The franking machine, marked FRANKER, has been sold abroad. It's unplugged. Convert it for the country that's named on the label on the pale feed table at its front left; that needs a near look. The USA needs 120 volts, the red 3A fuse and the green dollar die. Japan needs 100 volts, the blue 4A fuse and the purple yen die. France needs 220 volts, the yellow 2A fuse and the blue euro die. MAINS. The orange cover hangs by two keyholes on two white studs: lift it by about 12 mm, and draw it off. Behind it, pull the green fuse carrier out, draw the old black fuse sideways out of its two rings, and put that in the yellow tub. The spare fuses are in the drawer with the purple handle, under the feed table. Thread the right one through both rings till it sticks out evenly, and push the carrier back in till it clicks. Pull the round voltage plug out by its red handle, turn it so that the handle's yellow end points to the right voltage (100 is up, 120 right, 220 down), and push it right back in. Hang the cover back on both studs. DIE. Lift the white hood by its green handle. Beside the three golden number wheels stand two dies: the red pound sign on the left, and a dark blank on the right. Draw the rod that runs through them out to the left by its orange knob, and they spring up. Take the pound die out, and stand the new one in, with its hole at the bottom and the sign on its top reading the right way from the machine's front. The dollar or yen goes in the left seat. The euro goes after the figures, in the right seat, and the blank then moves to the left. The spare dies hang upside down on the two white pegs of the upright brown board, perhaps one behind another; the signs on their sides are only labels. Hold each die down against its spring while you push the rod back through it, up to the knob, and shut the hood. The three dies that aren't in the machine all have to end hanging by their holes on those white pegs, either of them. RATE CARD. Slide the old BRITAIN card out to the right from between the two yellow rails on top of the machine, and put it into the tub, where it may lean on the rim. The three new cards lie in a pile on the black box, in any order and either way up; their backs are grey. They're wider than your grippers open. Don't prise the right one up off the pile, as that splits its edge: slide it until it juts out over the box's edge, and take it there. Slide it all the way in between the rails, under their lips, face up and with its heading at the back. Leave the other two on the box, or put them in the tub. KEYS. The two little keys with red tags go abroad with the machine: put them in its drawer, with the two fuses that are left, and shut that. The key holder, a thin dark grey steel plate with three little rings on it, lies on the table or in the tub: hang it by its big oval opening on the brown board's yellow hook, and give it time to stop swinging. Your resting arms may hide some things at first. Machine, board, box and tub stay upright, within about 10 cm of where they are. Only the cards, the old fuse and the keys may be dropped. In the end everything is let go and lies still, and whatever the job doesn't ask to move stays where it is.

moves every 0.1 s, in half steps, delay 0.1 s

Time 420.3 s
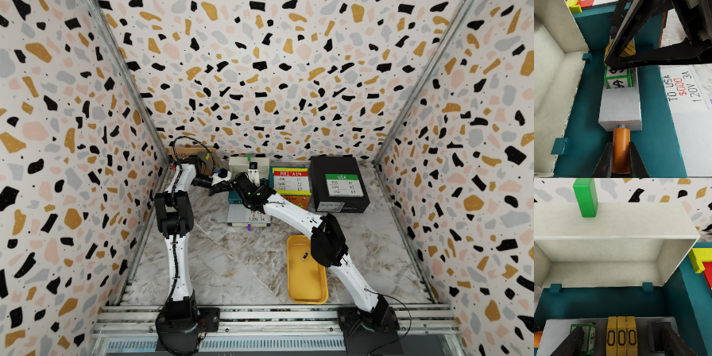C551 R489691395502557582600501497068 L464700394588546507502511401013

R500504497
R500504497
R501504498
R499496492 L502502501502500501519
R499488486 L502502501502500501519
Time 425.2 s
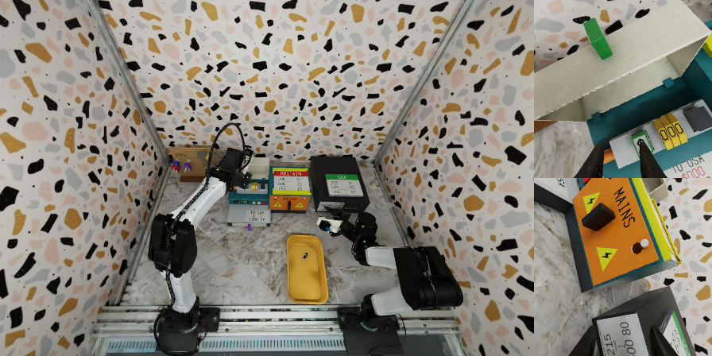C551 R562702366443530577528420552047 L478681397513572568593516466031

R524396588582486473500 L526436573549452466500
R524398588579488473500 L526448571545454467500
R522408578572490475500 L526464565539460470500
R519412567564492479500 L522478559534466474500
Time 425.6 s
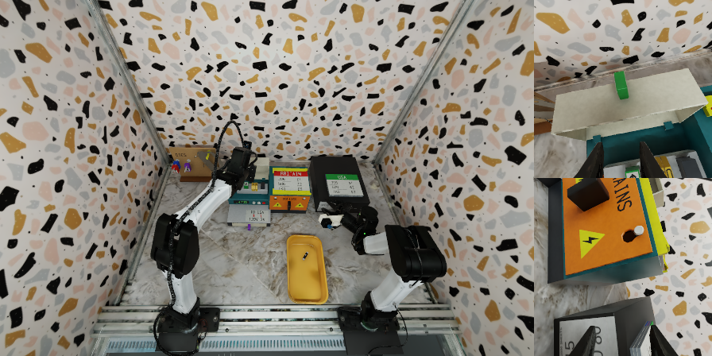C551 R565701377439521577514408536047 L481674404506558581599507488031

R516414549554496486500 L518480550527474481500
R516420543549498487500 L514476539523484486500
R517424541545500488500 L512474532519490490500
R520426544543500490500 L515474529519494493500
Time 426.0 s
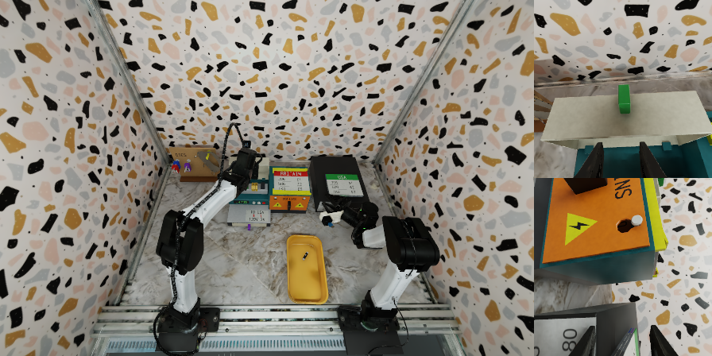C551 R566700381436515575506403525047 L482675407500553585600501499031

R523426549543504490500 L513476527518494495500
R526426549543508490500 L515478526517496496500
R529426552542510489500 L514480523514498496500
R533426553542512489500 L511480518511498496500
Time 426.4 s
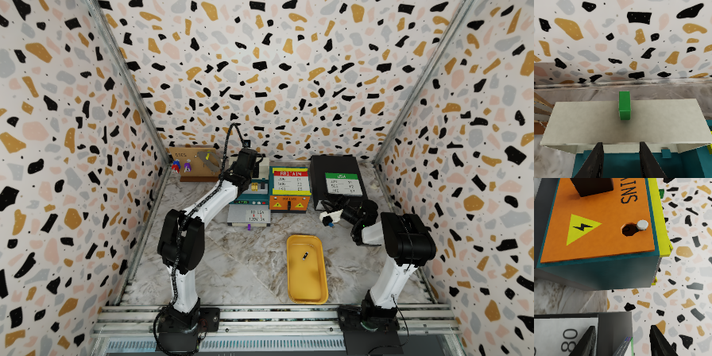C551 R565700383431513571502402520047 L483674409499551586600500501031

R535426552539514492500 L507476514511500496500
R534426546536516495500 L503480508508500497500
R535426542534518495500 L502490504
R534426540532518496500
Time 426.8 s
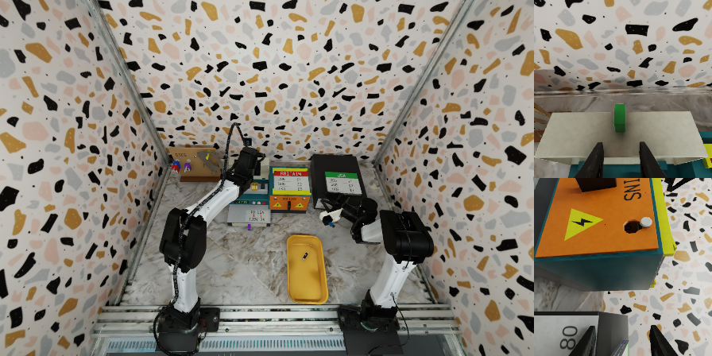C551 R565700385430511570500401516047 L484672411499546589600498502031

R534426540532518496500
R535426542532518496500
R532430536530518497500
R524446524524514497500
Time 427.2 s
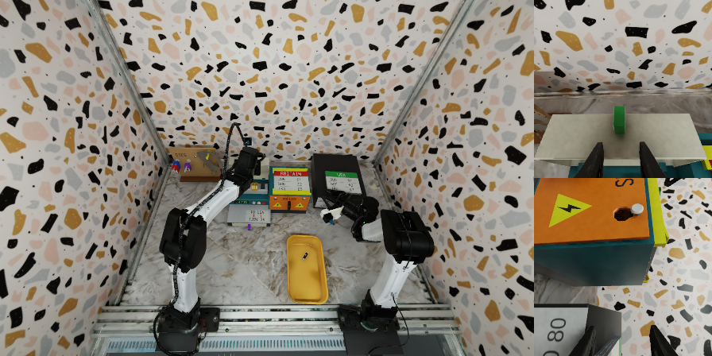C551 R568696388433508574499400510047 L484672411499546589600498502031

R502472501511502499500
R490484494506496500500
R489488491503494500500
R489492491
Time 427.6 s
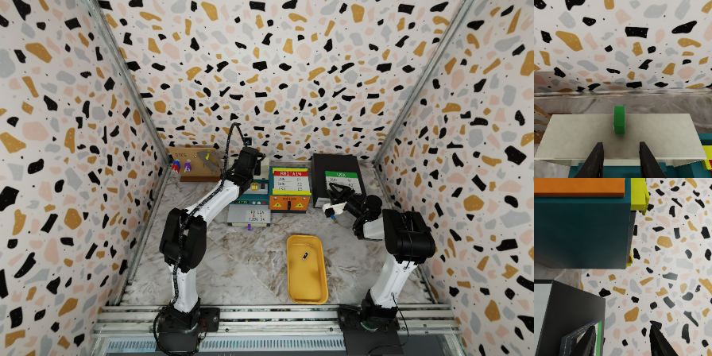C551 R571691391438503578499400502047 L484672411499546589600498502031

R491496492
R492502493
R494508495
R495508496
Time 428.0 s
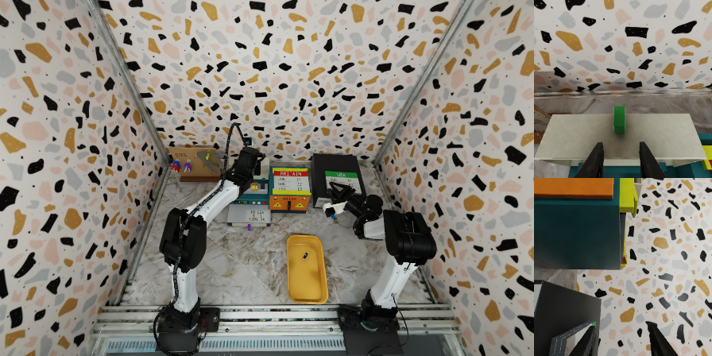C551 R571690391437502578498400501047 L484672411499546589600498502031

R495508496
R497508497
R498508499
R498508499
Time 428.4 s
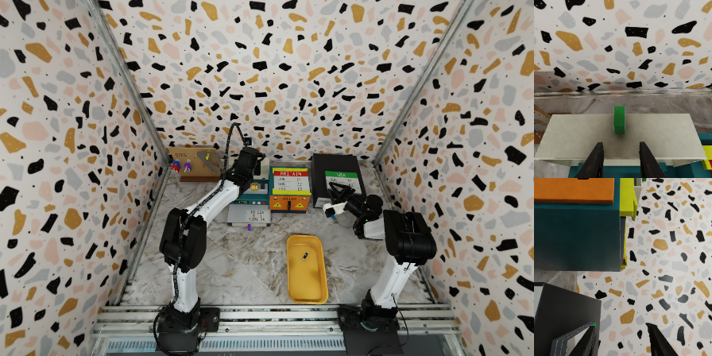C551 R570690391436502577498400501047 L484672411499546589600498502031

R498506499
R498506499
R498506499
R500504500
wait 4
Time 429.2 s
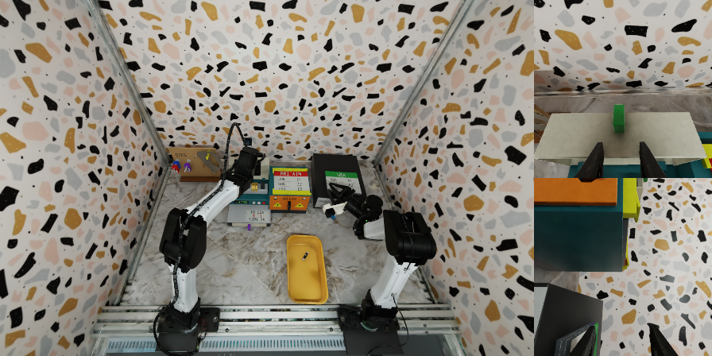C551 R570690390436502577498400502047 L484672411500546589600498502031

hold
L499502510
L499506520
L497514540503500500500
L499532555
L497542556500502500500
L498538551
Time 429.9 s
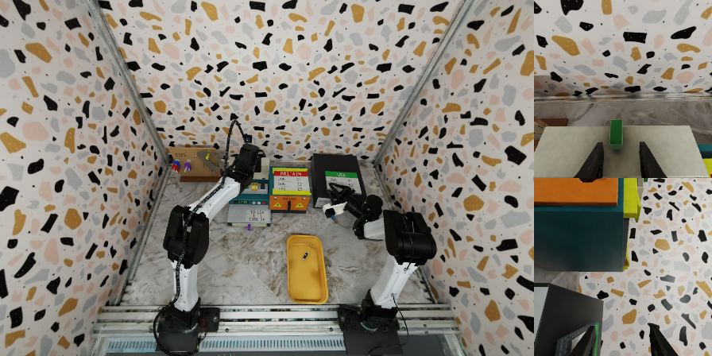C551 R570691390436502577498400502047 L484672416500545589600497502031

L502518531
L506500521506502500500
L506494511506502500495
L505496510506502500495
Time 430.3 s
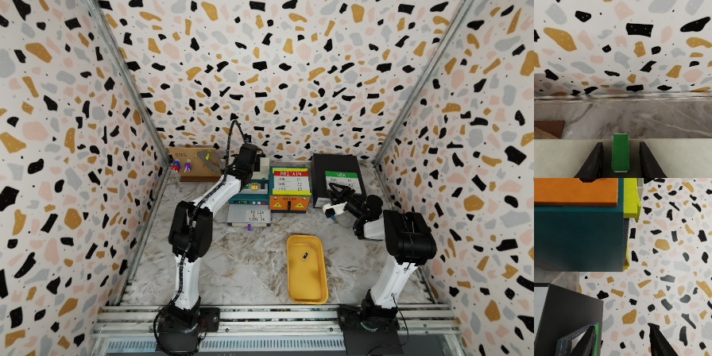C551 R570691390436502577498400502047 L484676420500547588600497501030

L503500508504502501494
L503500508504502501494
L503502508504500501494
L502506507502500501494
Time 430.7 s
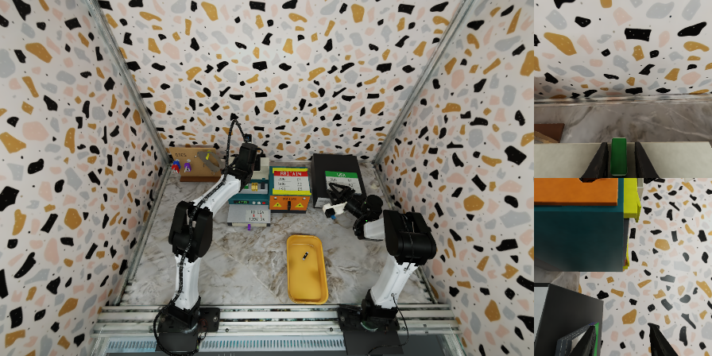C551 R570691390436502577498400502047 L484675420501545589600496501022

L502508504500500500494
L499506502500500500494
L500500500500500500494
L500500500500500500495
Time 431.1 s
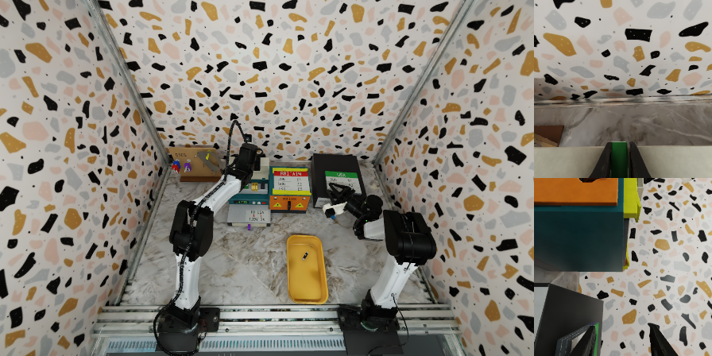C551 R570691390436502577498400502047 L484676421501545589600497501014

L500500500500500500495
L500500500500500500495
L500500500500500500495
L500500500500500500507
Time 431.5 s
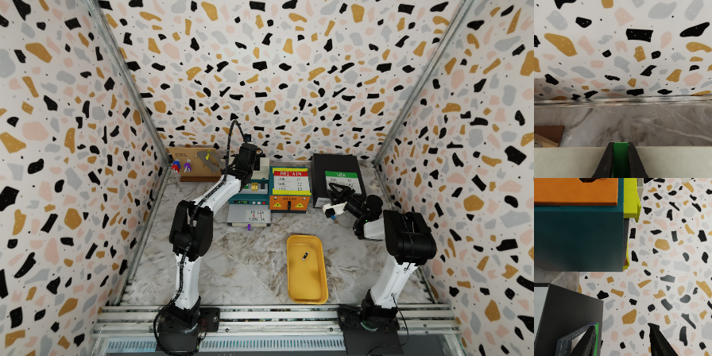C551 R570691390436502577498400502047 L483676421500545589600497501012

L500500494497500500500
L501498487494500500500
L498496475490500499500
L499494462484500500500
L498494445476500500500
L498494429470500501500
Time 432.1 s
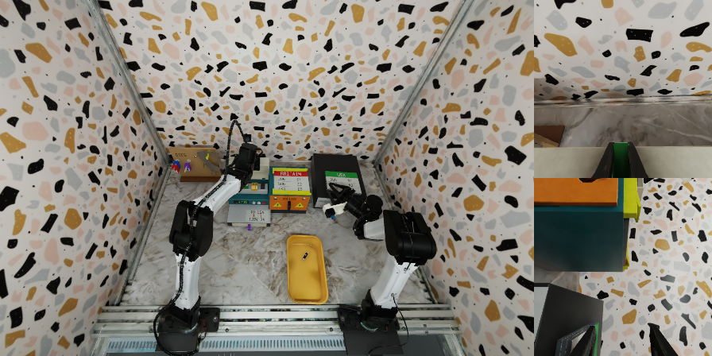C551 R570691390436502577498400502047 L483676421500545589600497501012

L495496411462500501500
L495500400457500500500
L496510393452500500500
L495518387449500501500
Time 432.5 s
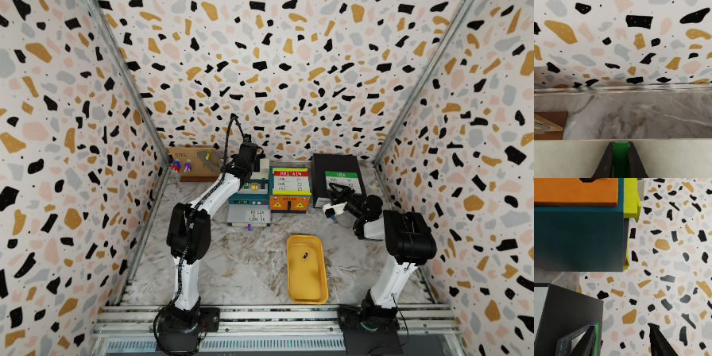C551 R570691390436502577498400502047 L483675415500554584600498501012

L495528384446500501500
L496538380446500501500
L495546381446500501500
L492554384445500502500
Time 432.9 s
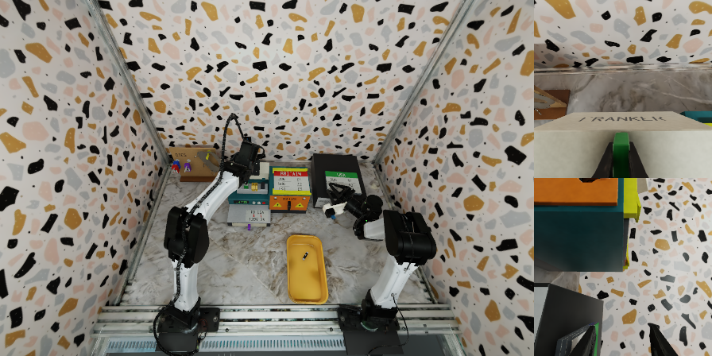C551 R570691390436502577498400502047 L483675407500565576600498502012

L494560391446500501500
L494566394445500502500
L494572391443500501500
L494580388441500501500
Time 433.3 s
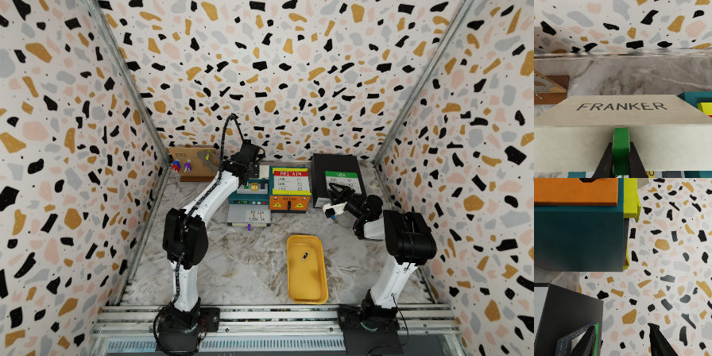C551 R570691390436502577498400502047 L483676402500571570600498502012

L495590387438500501500
L495598384434500503500
L495608384431500503500
L495604390435500504500
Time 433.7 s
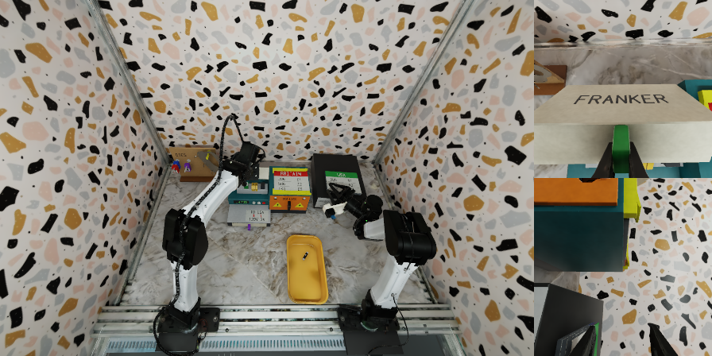C551 R570691390436502577498400502047 L483677399501575566600497502012

L494608394435500504500
L495606400439500506500
L496606401441500504500
L496612401439500506500
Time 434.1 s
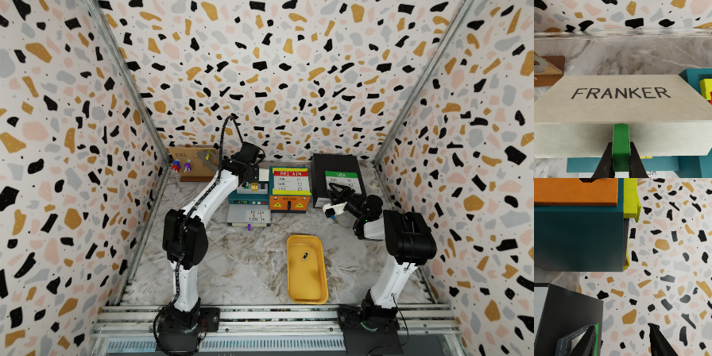C551 R570691390436502577498400502047 L483678397501578563600497502012

L495612403439500506500
L495612403439500506500
L495612403439500506500
L495610403441500504500
L496610404441500504500
L496610404441500504500
L495610405442500505500
L495610405442500505500
L495610405442500505500
L495614403439500506500
L495614403439500506500
L495614403439500506500
L495614403439500506500
L495614403439500506500
L495614403439500506500
L495614403439502506500
L495614403439502506500
L495614403439502506500
L495614403439502506500
L496614404439502506500
L496614404439502506500
L495614403439502506500
L496614404439502506500
L500500500500500500500
hold
L501506496
L500506494
L499510492
L499514489493500502500
L499522483489500501500
L498530477486500501500
L498538472483500501500
L498546466479500503500
L497554460475500502500
L497562455472502502500
L497570449468502504500
L497578442465502504500
L497586436462502504500
L497594431456502504500
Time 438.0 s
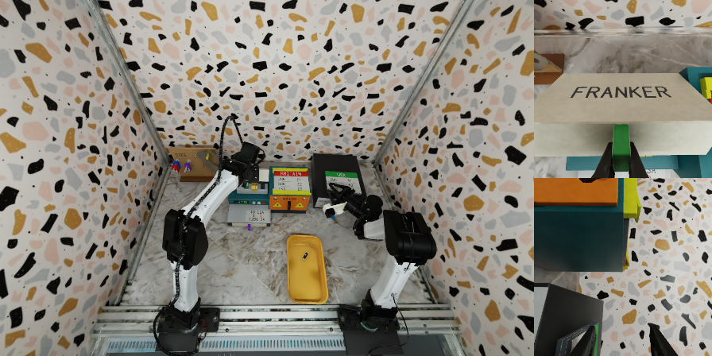C551 R570691390436502577499400502046 L483679396501578562600497502012

L495600427454502505500
L495608421448502505500
L496614417445502505500
L495622411442502505500
L495622411442502505500
L495622411442502505500
L495622411442502505500
L495622411442502505500
L495622411442502505500
L495622411442502505500
L495622411442502505500
L495622411442502505500
L495622411442502505500
L495622411442502505500
L495622411442502505500
L495622411442502505500
L495622411442502505500
L500500500500500500500
hold
L500506497
L501506496
L501510493
L501514490494500500500
L500522484489500501500
L500530479486500501500
L500536473482500503500
L499544467479500503500
L499552462475502502500
L498558456470502503500
L498566451468502504500
L498572445465502504500
L497580439459502504500
L497588434456502504500
L497594428454502505500
L498600424451502505500
L497608418448502505500
L497616412442502505500
L495620408439502506500
L495620408439502506500
L495620408441502507500
L495620408441502507500
L495620408441502507500
L495620408441502507500
L495620408441502507500
L495620408441502507500
L495620408441502507500
L497620410441502507500
L495620408441502507500
L495620408441502507500
L497620410441502507500
L497620410441502507500
L500500500500500500500
hold
L501506496
L501506496
L501510493
L501514490493500502500
L500522484489500501500
L500530479486500501500
L500538473482500503500
L499544467479502503500
L499552462476502503500
L498560456470502503500
L498568451468502504500
L498574445465502504500
L497582439461502505500
L497590434456502504500
L497598428454502505500
L496604422451502505500
L497612418448502505500
L497618412444502507500
L497618412444502507500
L496618414444502507500
L496618414444502507500
L496618414444502507500
L496618414444502507500
L496618414444502507500
L496618414444502507500
L496618414444502507500
L496618414444502507500
L496618414444502507500
L496618414444502507500
L496618414444502507500
L496618414444502507500
L500500500500500500500
hold
L501506496
L501506496
L499510492502500501500
L499512489506500500500
L500516482516500500500
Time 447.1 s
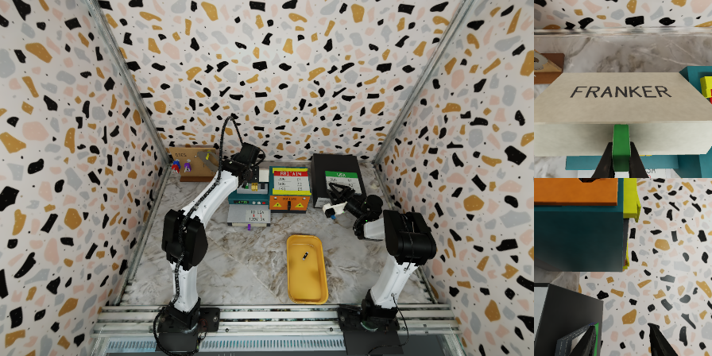C551 R570690390436502577499400502046 L483679396501578563600496502013

L500520476524500500500
L500524476527500500500
L500524476528500498500
L500526476528500498500
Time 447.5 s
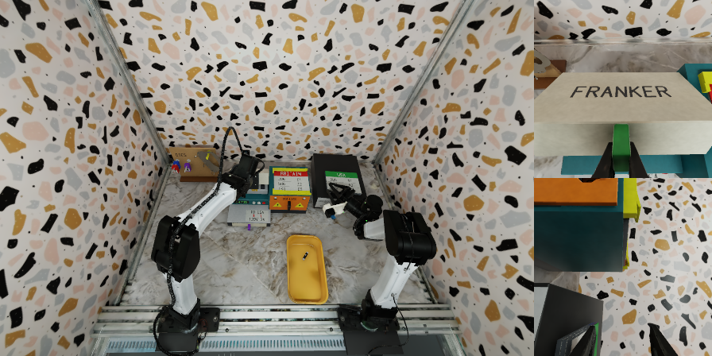C551 R570690390436502577499400502046 L483681393501569573600496502013

L500526476530500499500
L500528479528500498500
L500528479528498498500
L499530480528498498500
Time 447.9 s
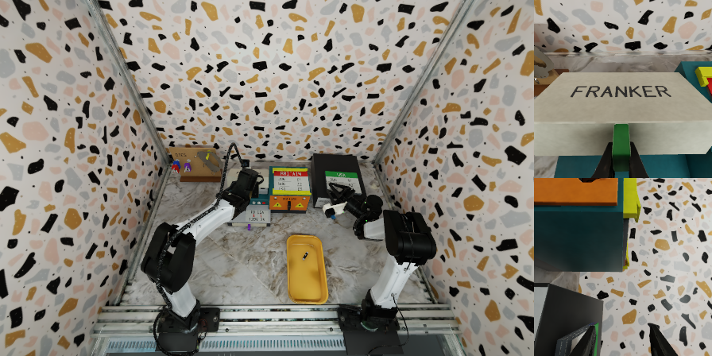C551 R570690390436502577499400502046 L483684390501555583600495501013

L499530480530498499500
L500532482528500498500
L499532483528500498500
L500532484528500498500
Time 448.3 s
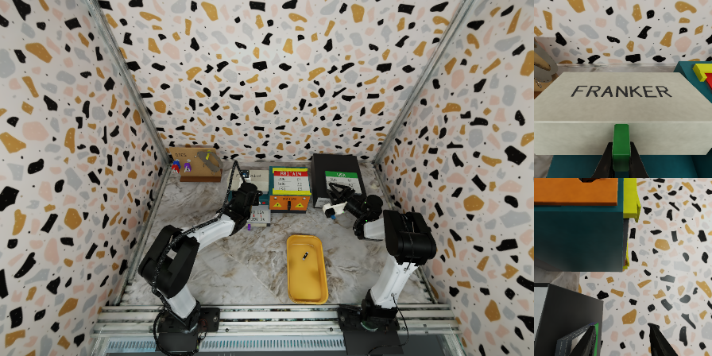C551 R570690390436502577499400502046 L483688387501541591600495501013

L499532486530500499500
L501532487528500498500
L499530489525500498500
L501524493520500499500
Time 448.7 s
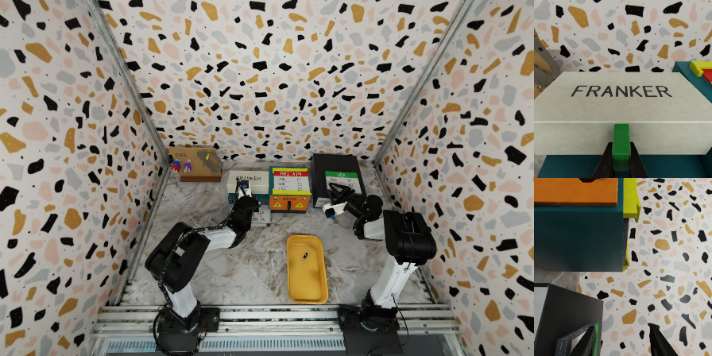C551 R570690390436502577499400502046 L483692385501525597600494501013

L501522493517502499500
L500522494514502499500
L501518496511502499500
L501518496511502499500
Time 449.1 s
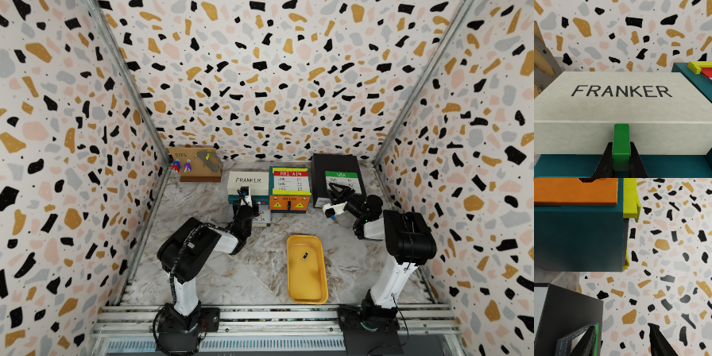C551 R570690390436502577499400502046 L483695384500514599600494500013

L501520496511502499500
L501516496508502499500
L500514497
L501516496
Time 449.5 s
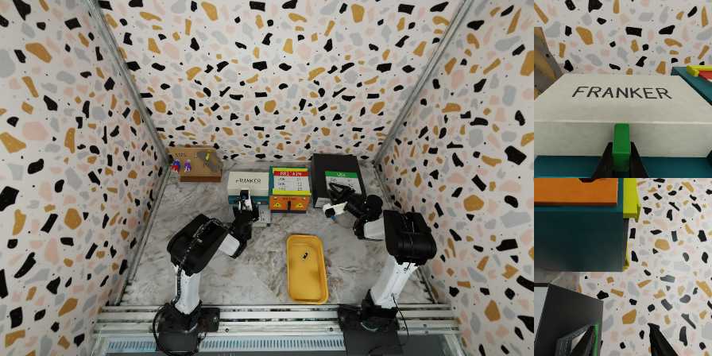C551 R570690390436502577499400502046 L483696384500506600600493500013

L501516496495502503500
L501516496495502503500
L501516496495502503500
L501516496495502503500
L500516497495502503500
L501516496495502503500
L501516496495502503500
L500516497495502503500
L500514497495502503500
L500514497495502503500
L500514497495502503517
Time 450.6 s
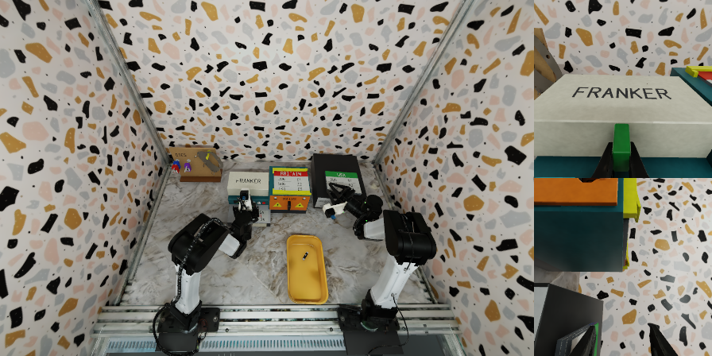C551 R570690390436502577499400502046 L483696384501506600600493500013

L500514497495502503517
L500504500499498502511
L498466509510494495500
L496468507510494495500
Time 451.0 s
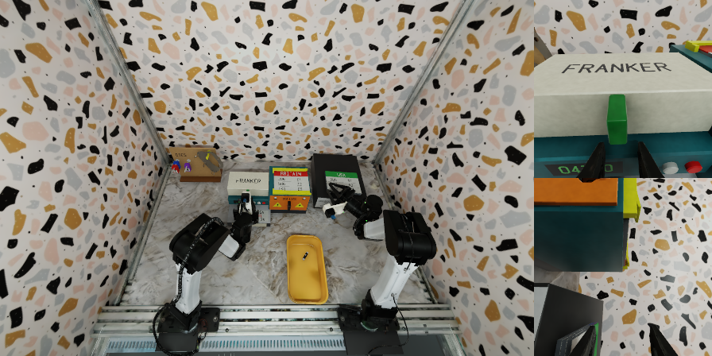C551 R570690390436502577499400502046 L483702382504512599600496497028

L498468509510494495500
L497468495510496495500
L497468479510496495500
L497462460507500498500
L496454446504502501500
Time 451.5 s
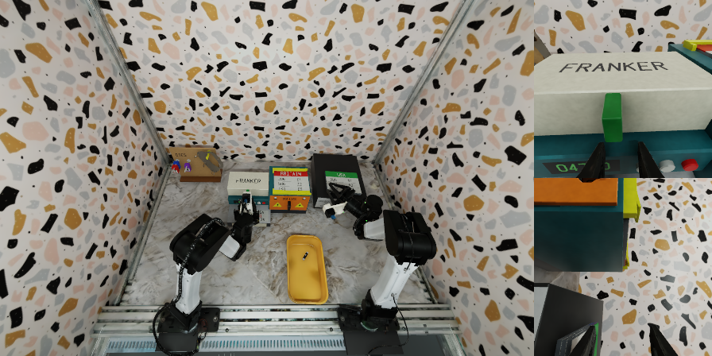C551 R570690390436502577499400502046 L484703381504513599600496496028

L503432460502510510500
L510422479497516519500
L517430496490524526500
L524446505484530534500
